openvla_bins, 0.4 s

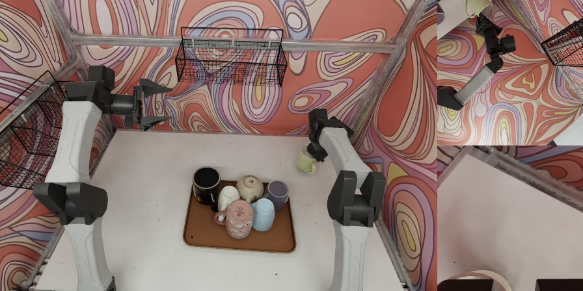R 392 58 916, 51 32 80, 49 66 -57, 6. L -136 -113 618, 96 2 27, -1 -99 13, 74. Camera 790, -1 -69 -72

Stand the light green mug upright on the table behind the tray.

128 128 128 128 128 128 0 128 128 128 128 128 128 255
